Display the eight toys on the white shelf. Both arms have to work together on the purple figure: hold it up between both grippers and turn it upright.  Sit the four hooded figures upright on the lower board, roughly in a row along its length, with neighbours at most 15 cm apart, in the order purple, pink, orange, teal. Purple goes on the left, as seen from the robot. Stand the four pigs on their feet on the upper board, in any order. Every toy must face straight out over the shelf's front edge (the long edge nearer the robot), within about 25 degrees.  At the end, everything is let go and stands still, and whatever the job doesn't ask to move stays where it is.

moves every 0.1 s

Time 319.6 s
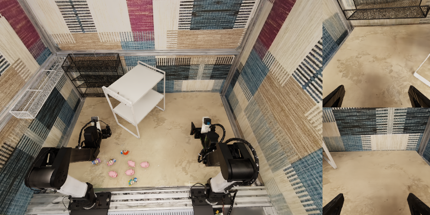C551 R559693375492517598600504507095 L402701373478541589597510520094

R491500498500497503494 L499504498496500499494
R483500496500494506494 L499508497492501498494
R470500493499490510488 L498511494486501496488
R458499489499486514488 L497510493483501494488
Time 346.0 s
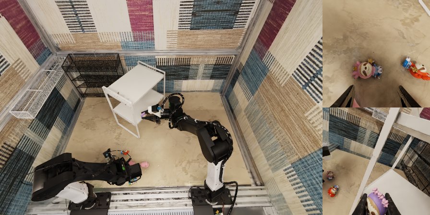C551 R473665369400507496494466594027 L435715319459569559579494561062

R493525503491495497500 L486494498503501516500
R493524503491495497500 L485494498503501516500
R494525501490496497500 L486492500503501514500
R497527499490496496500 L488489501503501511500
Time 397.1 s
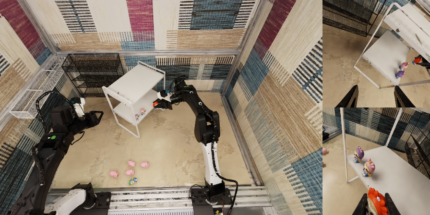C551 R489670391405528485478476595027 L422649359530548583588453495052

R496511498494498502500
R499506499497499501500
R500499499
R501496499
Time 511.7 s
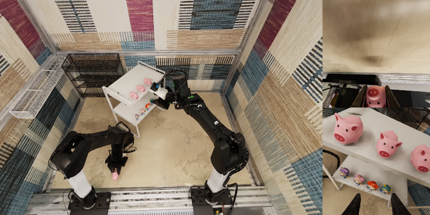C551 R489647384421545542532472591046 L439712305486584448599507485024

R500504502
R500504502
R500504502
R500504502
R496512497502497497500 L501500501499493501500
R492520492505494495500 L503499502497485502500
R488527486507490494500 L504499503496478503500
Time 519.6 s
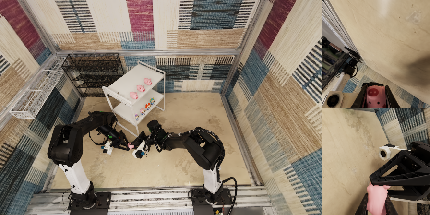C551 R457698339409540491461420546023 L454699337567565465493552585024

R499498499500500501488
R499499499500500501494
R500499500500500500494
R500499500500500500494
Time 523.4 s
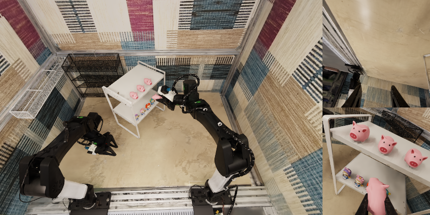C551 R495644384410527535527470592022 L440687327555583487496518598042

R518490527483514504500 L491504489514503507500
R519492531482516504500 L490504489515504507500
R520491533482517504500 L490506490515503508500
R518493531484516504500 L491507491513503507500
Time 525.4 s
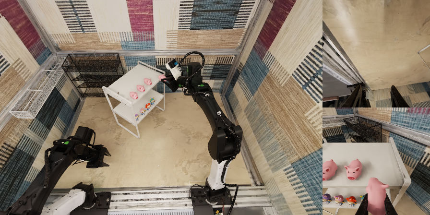C551 R502633406420527554556502583021 L434687315541590512504486599042

R501506505499503498500 L499503506503500501500
R501503503 L499501505
L500500503
hold
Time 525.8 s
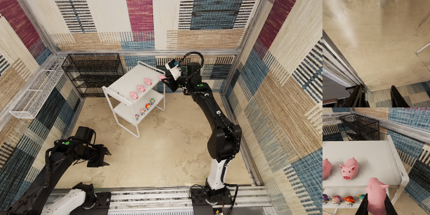C551 R503634407422529555558502581021 L434688316541590514504483598042

hold
hold
hold
R497498502500499500500
R494497505499500499500
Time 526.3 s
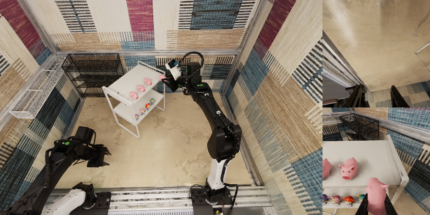C551 R503634408422529555558502581021 L434688316541590514504483598042

R490496508498500498500
R489497508497500497500
R489501508497500497500
R490504508496501496500
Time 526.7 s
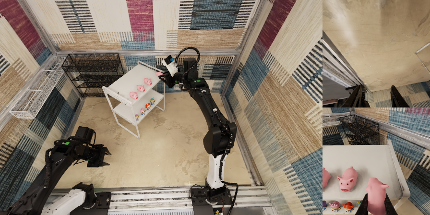C551 R498631411422531555558501582021 L434688316541590514504483598042

R489507508496501496500
R488507509496501496500
R487510509497500497500
R487511509497501498500
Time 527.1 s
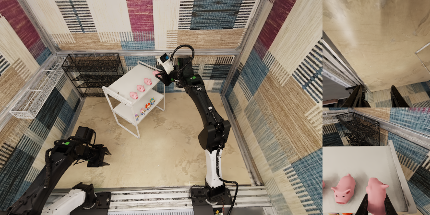C551 R494631414423534554558501582021 L434688316541590514504483598042

R490511508498501498500
R492510507
R494507506
R495505505
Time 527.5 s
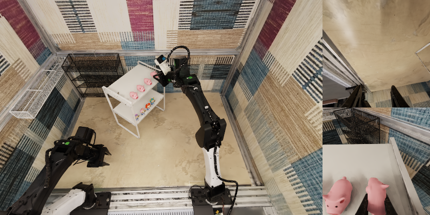C551 R491635416424536554558502581021 L434688316541590514504483598042

R496503505
R497502503
R499502502
R500502502
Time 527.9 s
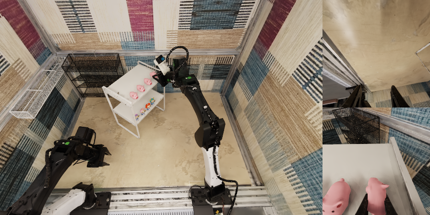C551 R490635416424536554558501581021 L434688316540590514504483598042

R500503502
R499503501
R500504501
R500505501
R499506501
R500502501
R500502501
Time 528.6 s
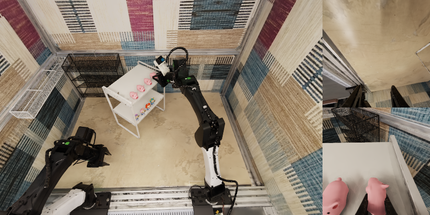C551 R490637417424536554558501581021 L434688316540590514504483598042

R500502500
R501502499
R501502498499500500514
R501502498499500500508
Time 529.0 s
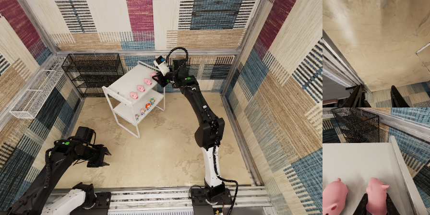C551 R490637417424536554558501581025 L434688316540590514504483598042

R501503498
R501501498
R501499498
R501499497
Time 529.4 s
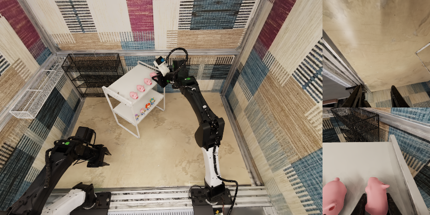C551 R490638417424536554558501581029 L434688316540590514504483598042

R501499497
R501499497499500500522
R501500498499500500522
R501499499499500500512
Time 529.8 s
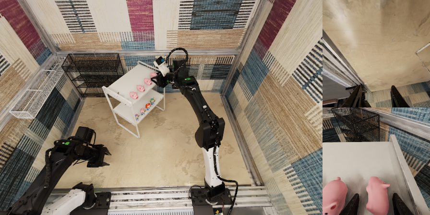C551 R490638417424536554558501581051 L434688316540590514504483598042

hold
hold
hold
hold
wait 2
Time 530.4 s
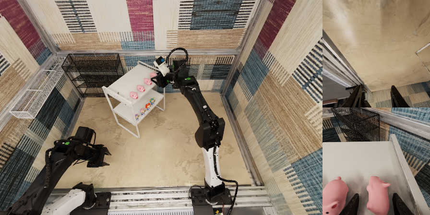C551 R490638417424536554558502581051 L434688316540590514504483598042

hold
hold
hold
hold
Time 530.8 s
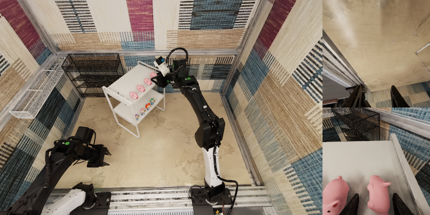C551 R490638416424537554558502581051 L434688316540590514504483598042

R508493496
R516487490
R526484481
R533481474500499500500
R531480475
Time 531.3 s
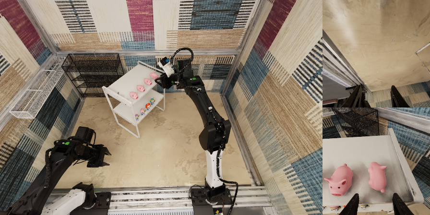C551 R497636412425539553560505580051 L434688316540590514504483598042

R526482477504497501500
R519490479504496500500
R516496482504496500500
R512495486504496500500
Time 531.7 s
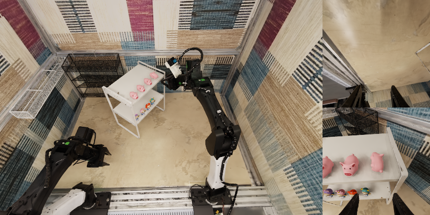C551 R505633406425540553560506580051 L434688316540590514504483598042

R509494490505497500500
R507491492506497501500
R506492491506497501500
R506492492506498501500
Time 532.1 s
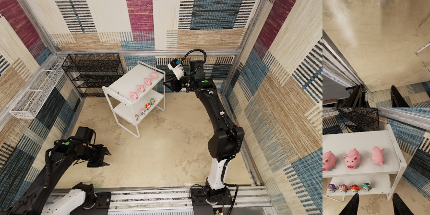C551 R508634403425540552559507580051 L434688316541590514504483598042

R507490494507498501500
R507488495508498501500
R507487495509497501500
R505489496508497501500
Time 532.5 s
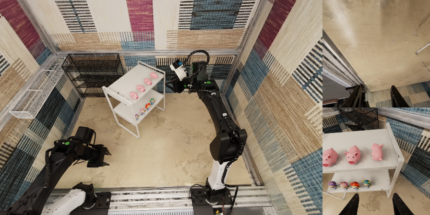C551 R510634401425540553560507580051 L434688316541590514504483598042

R502489498508497501500
R499490499508497501500
R498491499508498500500
R499491499507498500500
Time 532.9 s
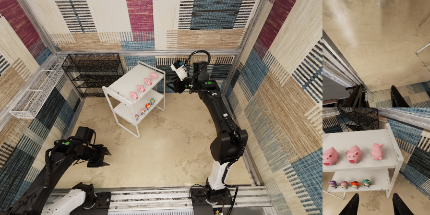C551 R511634401425540552559507580051 L434688316541590514504483598042

R499490500507498500500
R499490500507498501500
R499493500505499501500
R499497500
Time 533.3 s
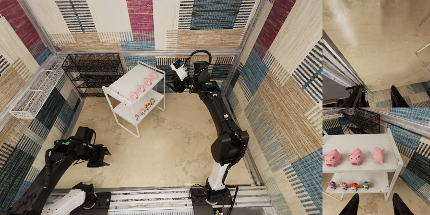C551 R510631401424536553558502581051 L434688316541590514504483598042

hold
hold
R500502500
R500503500
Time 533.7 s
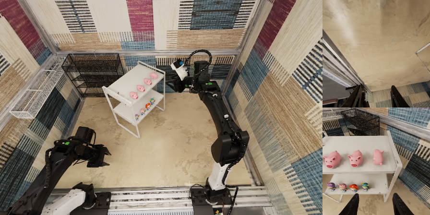C551 R510631401423535554558501581051 L434688316541590514504483598042

R500503500
R500502500
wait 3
R497501503 L494502502503500503500
R494501505499502499500 L489503505506500506500
R491501508499503499500 L480505509510500511500
R490500512499505499500 L472506514513500516500
R487502514499505499500 L464507518516500520500
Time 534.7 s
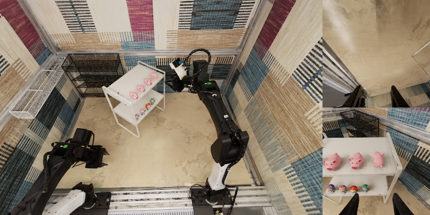C551 R509629401424535555559500581051 L430689317534592521505476597042

R487507517498506498500 L461507520518500522500
R488510519497507498500 L459505522519500524500
R488510520497507498500 L458503523519500525500
R488509519497507499500 L458500524519500525500
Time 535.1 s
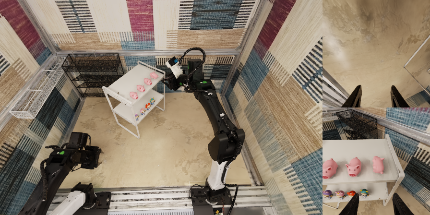C551 R505629404427535558562500579051 L421691320518592536510462592042

R489508517497507499500 L459498523518500524500
R492509515497506499500 L467497520514500520500
R493508514498506499500 L471495519513500519500
R495508513498505499500 L474494518512500517500
